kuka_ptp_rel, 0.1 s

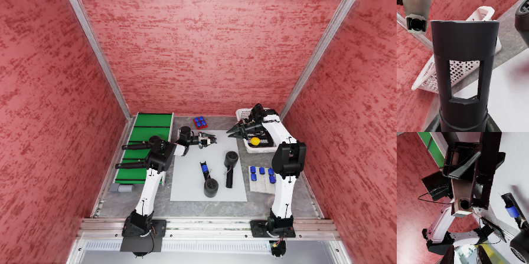R joints 4 125 116 -76 -63 34, 424 -119 205, -3 89 -45, -46 -41 -79, 18. L joints -21 142 84 51 60 49, 472 -39 91, 14 -99 -6, -72 -6 -69, 35. Camera -119 57 893, 63 0 -78, 0 -100 1

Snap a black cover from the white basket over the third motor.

R: PTP_REL {A1 1.38, A2 -2.57, A3 1.75, A4 -0.43, A5 3.80, A6 -4.24}
R: GRIP(19.1)
L: PTP_REL {A1 -1.40, A2 -4.40, A3 -1.05, A4 -7.03, A5 -2.97, A6 -5.93}
L: GRIP(0.0)
